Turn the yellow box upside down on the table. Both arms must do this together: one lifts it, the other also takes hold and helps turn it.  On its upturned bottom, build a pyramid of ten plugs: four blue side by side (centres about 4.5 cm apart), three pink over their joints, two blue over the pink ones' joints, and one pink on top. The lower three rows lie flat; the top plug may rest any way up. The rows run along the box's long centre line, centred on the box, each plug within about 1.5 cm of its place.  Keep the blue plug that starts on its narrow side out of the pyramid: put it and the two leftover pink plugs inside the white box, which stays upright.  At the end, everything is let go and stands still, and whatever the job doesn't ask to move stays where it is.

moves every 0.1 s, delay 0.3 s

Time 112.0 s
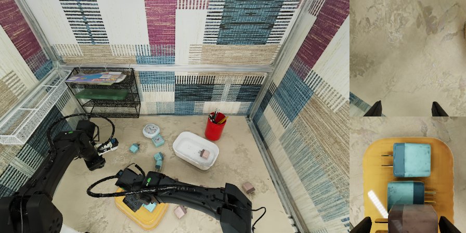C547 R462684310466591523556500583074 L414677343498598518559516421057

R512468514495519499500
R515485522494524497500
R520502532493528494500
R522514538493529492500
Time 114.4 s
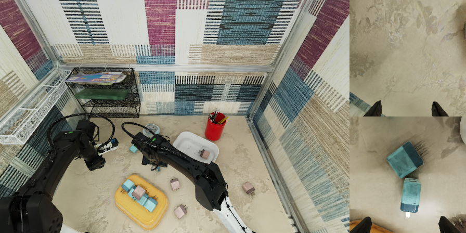C547 R480691350500596528599504489074 L414677343498598518559516421057

R509513505499508494500
R511511502499506494500
R511509501499504495500
R510508501499503495500
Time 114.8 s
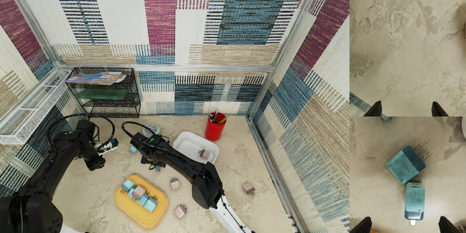C547 R479694352502596528598504482074 L414677343498598518559516421057

R510508501499503495500
R511508501499503494500
R510508501499502495500
R507507502499502496500
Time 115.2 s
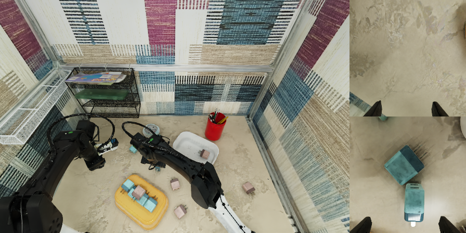C547 R479694352503596528598503480074 L414677343498598518559516421057

R504503502
hold
R499498500
R498498500
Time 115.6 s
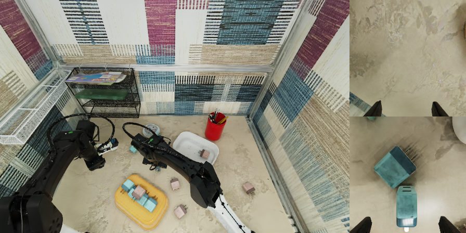C547 R482697352508596527597498477074 L414677343498598518559516421057

R498498500
hold
hold
hold
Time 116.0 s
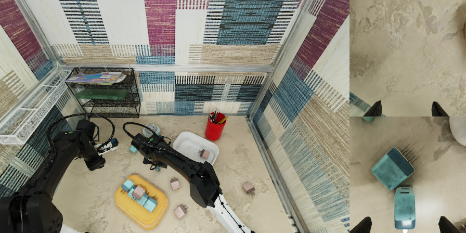C547 R482696352508596527597498477074 L414677343498598518559516421057

hold
R499507499500498501485
R499512498500497501485
R500516498500496500491
R498506500501496502500
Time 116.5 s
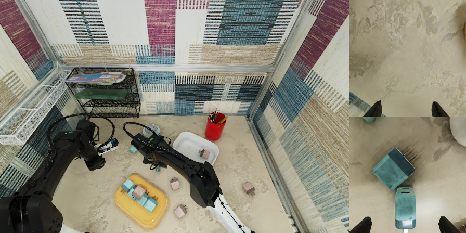C547 R482696352508596527597498477071 L414677343498598518559516421057

R495499502502497504500
R495497502502497504500
R496498501502497503500
R497498501502497503500
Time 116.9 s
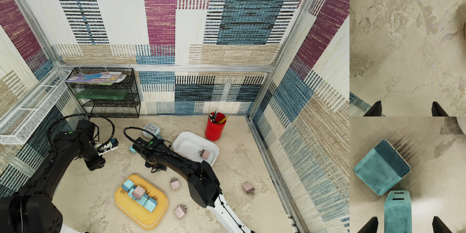C547 R483703351511596525597495478060 L414677343498598518559516421057

R497499501502498503500
R497497500501498503500
R497493501502498503500
R497492500501498503500
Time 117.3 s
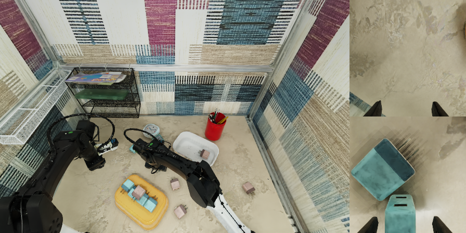C547 R483706351510596525597495478060 L414677343498598518559516421057

R498492500501498503500
R498492499501498502500
R498492499501498502500
R498491500501498502500
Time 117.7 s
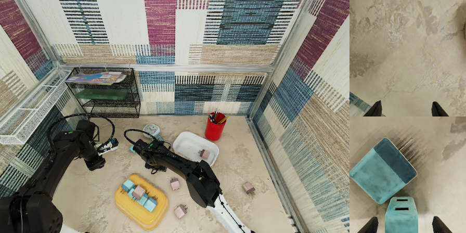C547 R483707352510596526598496478060 L414677343498598518559516421057

R498490500501498503500
R498491500501499503500
R498494500
R498499500
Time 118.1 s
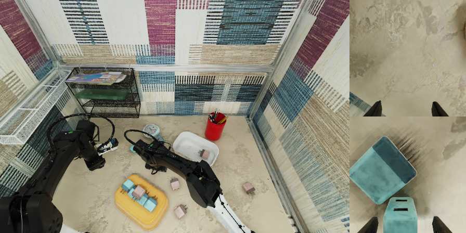C547 R483707351509596526598496479060 L414677343498598518559516421057

R500503500
R500503500
R500503500
R501503500
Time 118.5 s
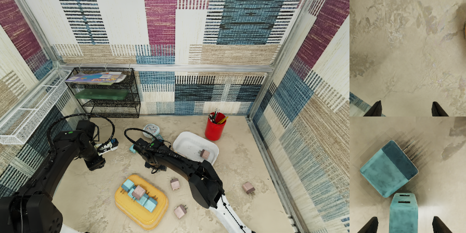C547 R482704352507596527598499480060 L414677343498598518559516421057

R501503500
R501503500
R501503500
R501503500
R501503500
R500502500
R501502500
R501502500
R501502500
R500502500
R501502500
R501502500500500499460 L500500500500500500518
R500502500500500499460 L500500500500500500518
R500502500500500499460 L500500500500500500509
R501502500500500499473
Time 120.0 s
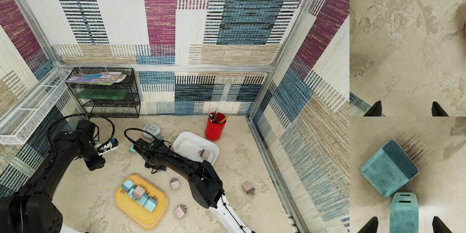C547 R482704351506596527598499480051 L414677343498598518559516421061

R500502500500500499474
R500502500500500499474
R500502500
hold
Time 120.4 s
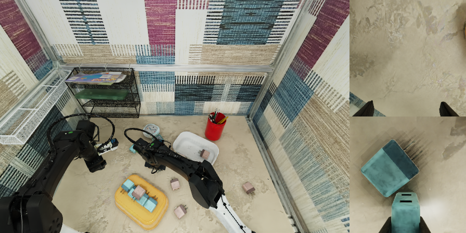C547 R482704352506596527598499480027 L414677343498598518559516421074

R504490497500499500490 L501493495499498499500
R508478493500498500490 L502486491498497499500
R513466498499491500490 L516485490498499498500
R518454503498485501490 L531484492498501498500
R516452505499485502490 L531488495
R519447512500486504490 L536493496499503498500
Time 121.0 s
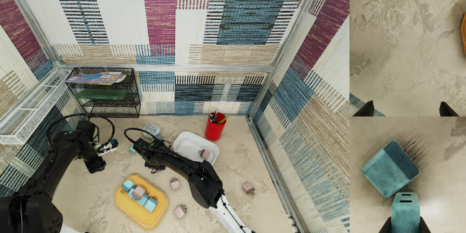C547 R482704351507596527598499481027 L414676341498599515560513421074

R520446515501487505490 L536497498499504498500
R523446517501486506490 L541498499499506498500
R518453513502489506490 L532498500500505499500
R519454514502489506490 L532501501499504499500
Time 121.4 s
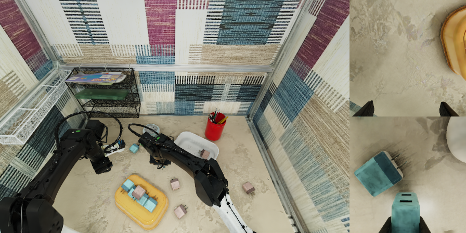C547 R489697354506597524600496492027 L424674339500599512556510418074

R520455515502487505490 L534504501498504499500
R524454518502485505490 L541506501498505499500
R519458513502488505490 L533506501498504500500
R521464517502487505490 L532507502498504500500
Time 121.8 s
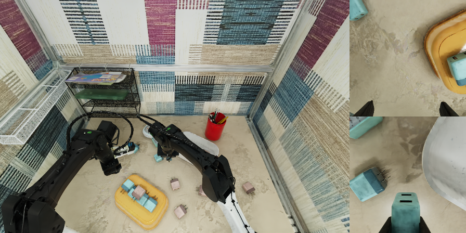C547 R497690361503597523600497500027 L435674337502599512550509414074

R521468519502485505490 L535507504498504500500
R524470524503483505490 L542509504498505500500
R517477518502487504490 L533508503499504500500
R517489520502487503490 L531509503499503500500
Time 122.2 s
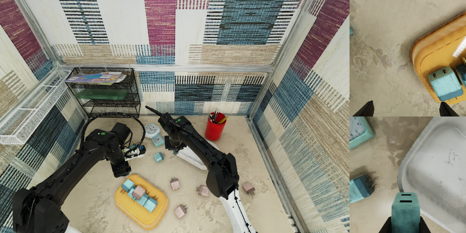C547 R505685367500597523600498509027 L446676335503600509543506410074

R514500522501485502490 L533509504499502500500
R516508527501483502490 L541512505499503500500
R511506523501486503490 L536511504499503500500
R510507522502486503490 L536512504499503500500
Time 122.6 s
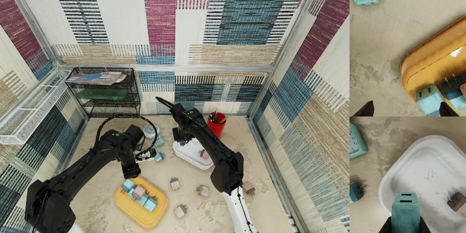C547 R514679376496597526598499519027 L456679334503600506536504407074

R504507521503485504490 L537512504500502500500
R501510524504483504490 L544515504500503500500
R497507519504486505490 L534513503
R500514509504487504490 L534514503499501501500
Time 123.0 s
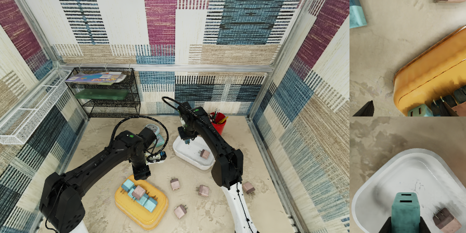C547 R521685383494597523595499531027 L468682334503600503531502405074

R502520499503486504490 L535514503499501501500
R503525492503485504490 L543517502499502501500
R498502501507488507490 L532516498
R500500500500500500490 L500500500500500500500
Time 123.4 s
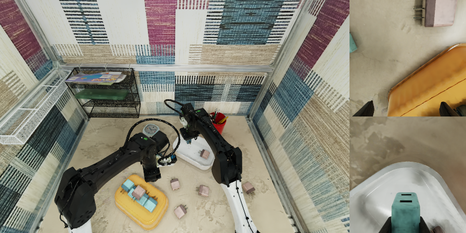C547 R523694386493598519592499540027 L478686333502600502527501404074

R500500500500500500490 L500500500500500500500
hold
R499499498 L503499500
R499499498 L503499501
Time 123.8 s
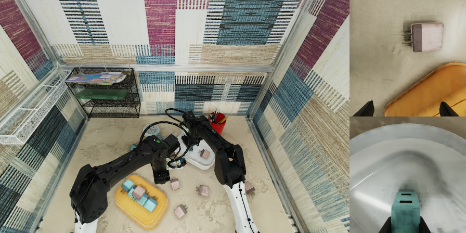C547 R526703382493599514589500546027 L486689332502600500524500403074

R499499498 L503499501
R498495499501500502490 L511500500
R497491501502499503490 L519501499500499501500
R495490502504498504490 L530507498499498502500
R494489503505497505490 L534515498498497503500
R495489503505497505490 L524519496497496504500
R494489504506496506490 L517520497497496504500
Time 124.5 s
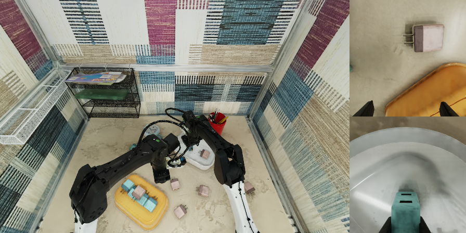C547 R526703383493599514589499546027 L488688332503600502524501403074

R493489505506496507490 L513516499498496504500
R493489505506496507490 L515514500499496503500
R493489505506496507490 L514515499499497503500
R493488504506496506490 L509513499499498503500
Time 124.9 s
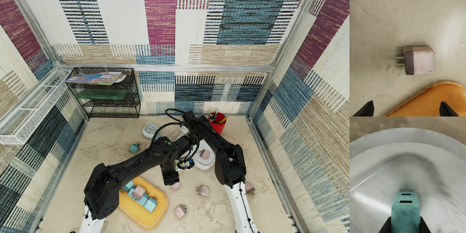C547 R526703383493598516589499546027 L496692331501600500525499403074

R494488504505496505490 L506513500500498503500
R494489504505497505490 L505513501500498502500
R495489503504497505490 L505515501
R496489502504497504490 L505518501
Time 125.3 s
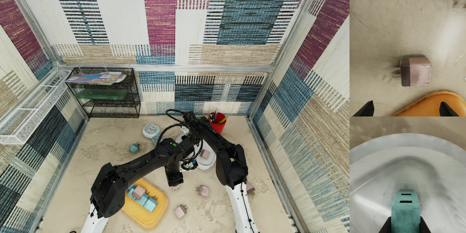C547 R525703383490598518588500547027 L500694330500600499527499404074

R496489502504497504490 L505520501
R496489501503498504490 L504519500500499503500
R497489501503498503490 L503517499499499503500
R497489502502498503490 L501515499499499503500
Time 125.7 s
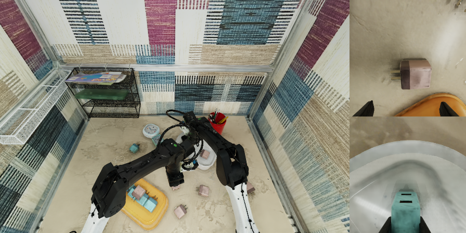C547 R524703384488597520588501548027 L501695331501600499528499404074

R499489502502499502490 L500514499499500503500
R499490502 L500513499499500503500
R500492502 L500513499499500503500
R500495502 L500511499499500503500
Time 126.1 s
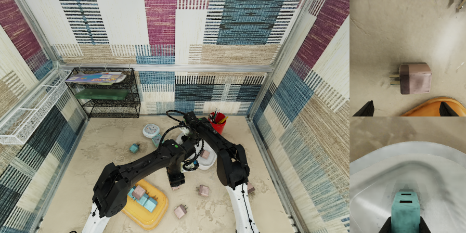C547 R524703384486597520587502550027 L502696331501600499529499404074

L500507500
L500502500
hold
L500498501
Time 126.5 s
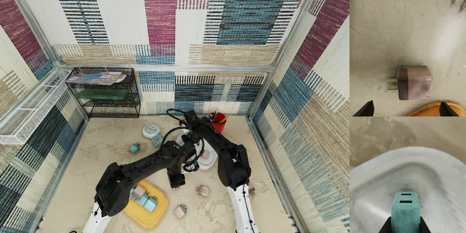C547 R523700384485596521586503550027 L502699330499600498528498404074

hold
hold
hold
hold
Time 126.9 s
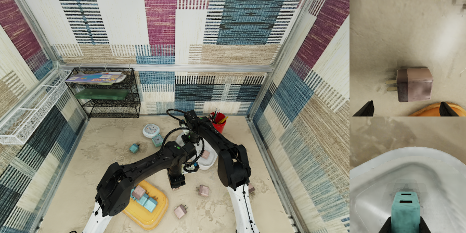C547 R523700384485596521586503550027 L502700330498600498529498404074

hold
R501502500
R501503500
R501503499
R501503499
R501503499
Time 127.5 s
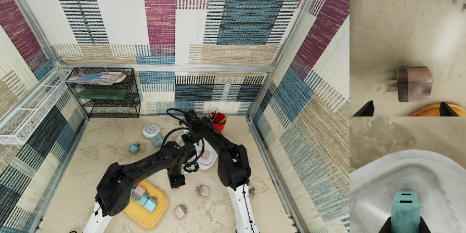C547 R523700384484596522587502550027 L502700330498600498529499404074

R501503499
R500503499
R500503499
R501503499
R500503499
R501505500 L500506499500498500510
R501507500 L499512498500496500510
R501506500 L499513497500496500506
R501508500500500499490 L498516496500497501500
R501510499 L499515498
R501511499 L499514499
R501510498 L498514499
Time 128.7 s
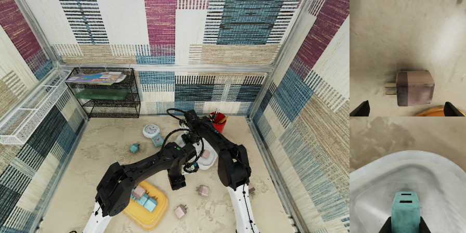C547 R523700385485596523587502550027 L502702330498600498531499405084

R500509499 L498514499
R500509499 L498514499
R500509499 L498515499
R500509498 L497514499
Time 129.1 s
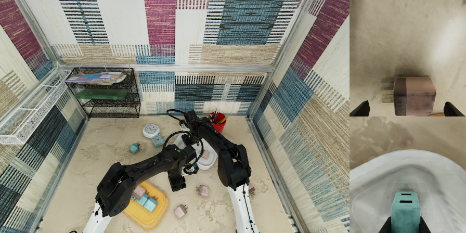C547 R524701385485596523587502550027 L502705330499600499532499405084

R501509498 L496513498
R501508498 L496511498
R500506498 L496510498
R501506498 L496510498
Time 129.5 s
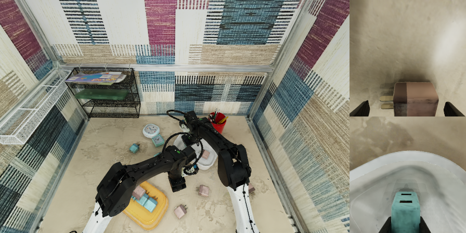C547 R524702385485596523587501550027 L503706330499600499532500405084

R500506498 L496509498
R500506498 L496508498
R500504499 L497506499
R500503499 L498504499
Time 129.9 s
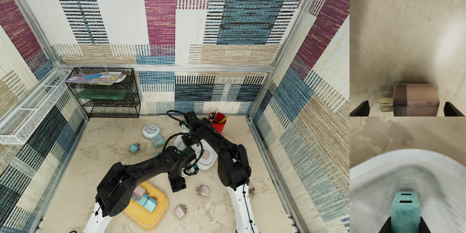C547 R524703385485596523587501550027 L502707330499600499532500405084

R500502500 L499502500
hold
hold
hold
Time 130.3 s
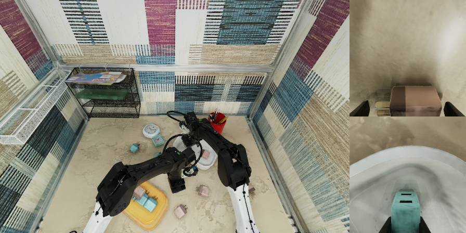C547 R524703384485596523587502550027 L502709329498600499532499405084

R500501500500499500523 L500500500500500500460
R500501500500499500523 L500500500500500500460
R500501500500500500520 L500500500500500500460
L500500500500500500460
L500500500500500500460
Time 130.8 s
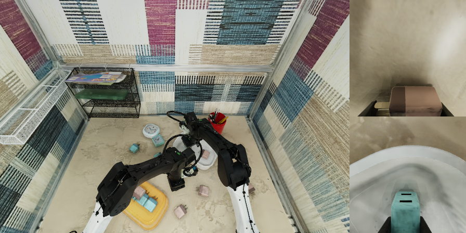C547 R524703384485596523587501550038 L502709329498600498532499405063

L500500500500500500460
hold
hold
L496488497500499500490
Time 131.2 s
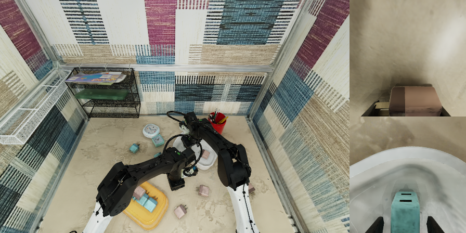C547 R524703385485596523586501550048 L502709329498600498532499405060

L492477493500498500490
L491471494500490500490
L492465494500482499490
L490457496501476498490
L489451497503474497490
R502490495 L486445496503472496490
R504479491 L482442495504472496490
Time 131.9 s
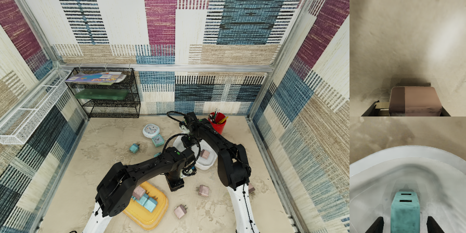C547 R524704384485596523586501550048 L499707327495600496541498409060

R505465489 L476444495503471497490
R506449490501502500500 L472447493502470497490
R502442491503505500500 L469452492501470498490
R498440494506507501500 L469456490501470499490
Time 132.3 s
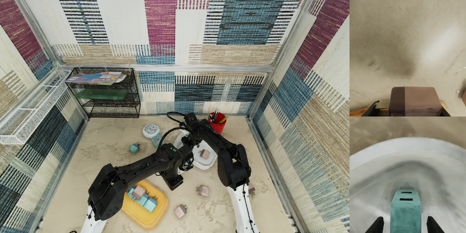C547 R524705383486597521586502550048 L496697326496600497562500422060

R494443482507507501500 L470460489500472499490
R491449469506506501500 L471464488500473499490
R489458467505503501500 L476471490500479499490
R487463464505502501500 L477473490500479499490
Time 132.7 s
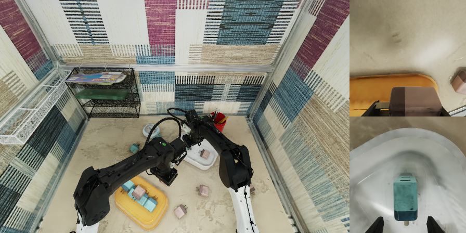C547 R526697381488597520589501546048 L489685325498600498582500442060

R489468464505502501500 L477474490500478499490
R493473469504502501500 L479476491500481499490
R492471468506502502500 L477475491501480499490
R491471466507502503500 L477475490501479498490
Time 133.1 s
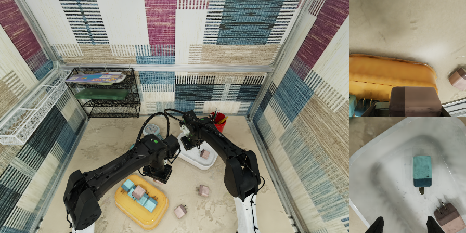C547 R523689371489597522590500544048 L484679323498600497592501461060

R493474469507501502500 L479478490501481498490
R490474468507501503500 L477479490501480498490
R490477468508501503500 L477480490501479498490
R492481471507501503500 L480482491501482499490
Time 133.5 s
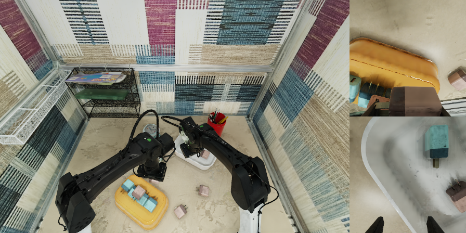C547 R522687359491597521590499544048 L479675322498600497598502480060

R491482468507500503500 L479482491501480499490
R491482468507500504500 L478483490501479499490
R492484472507500503500 L479485490501481499490
R491486469507500504500 L477485490501480498490
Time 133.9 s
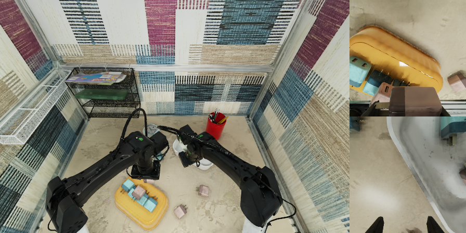C547 R519685347490597524589498545048 L473672321498600497600502500060

R491489468507499504500 L477485490501479498490
R493490472506499504500 L479487491501482499490
R491491471506499504500 L479487491502481499490
R490493470507499505500 L479489489501479499490
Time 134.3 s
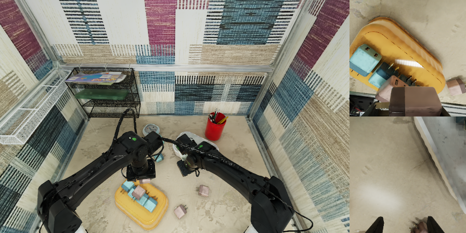C547 R517685337490596525589497546048 L469671319498600497599502517060

R492494473507499504500 L480490490501482499490
R491495471506497505500 L479489491502480499490
R490496472507497506500 L479490491502479499490
R491496476506497505500 L481491491502482499490
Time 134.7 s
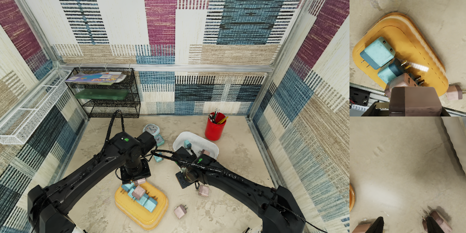C547 R515688323488596526586497551048 L463670318498600497593503537060

R491498473506496506500 L482493493502481499490
R490499473506496506500 L483495494502479499490
R492499475506497506500 L485495495502482499490
R492499478506497506500 L489496498502482498490
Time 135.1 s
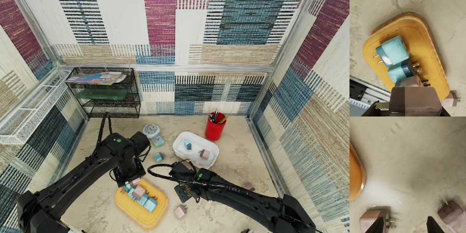C547 R514691315486595527584497555048 L459670317498600497586503551060

R493498483506498507500 L493497499503484498490
R495499483506498507500 L494498499503485498490
R494497485505499507500 L495497499503486498490
R494493492505500506500 L495494499503490498490
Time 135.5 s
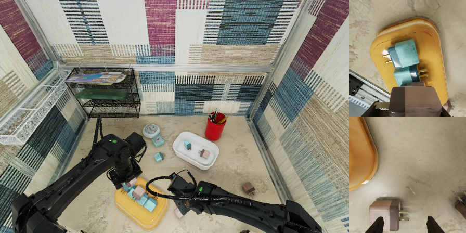C547 R513696305483595528580497560048 L455671317498600496574504567060

R494493496505502506500 L495497498503490498490
R495494499505503506500 L495499496503491498490
R496495498504503506500 L495501495502491498490
R496495499504503506500 L495500496503491498490
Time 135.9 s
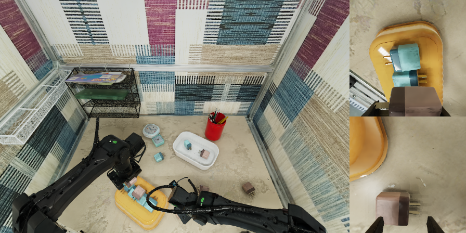C547 R512698301481594528579497561048 L455673317498600496567504574060

R496494499504503506500 L496500497503491498490
R496494499505503506500 L496500497503491498490
R495493500505502506500 L496498497503493498490
R495491501504502506500 L496496498503495498490
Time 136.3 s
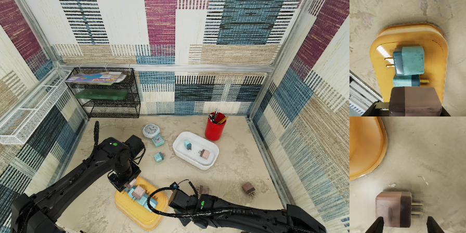C547 R513700299481594530580498560048 L454676317498600496562505579060

R495489502504501505500 L497493498503497498490
R495489502504501505500 L497492498503498498490
R495489502504501504500 L496492497502498498490
R496489501503501504500 L496492497502499498490
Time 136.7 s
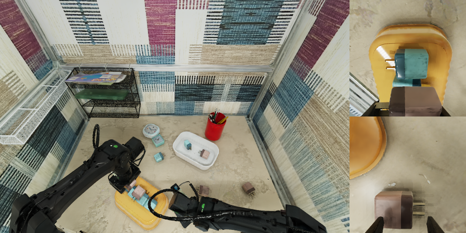C547 R513701299480593531581498558048 L454678316498600496557504582060

R496491501503500503500 L497493497
R498494502 L498496497
R498497501 L499499497
R499498501 L499500497
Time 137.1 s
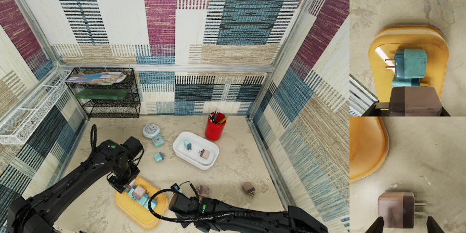C547 R512700299478592533581499558048 L454677317500600498556501583060

L499501498
hold
hold
hold
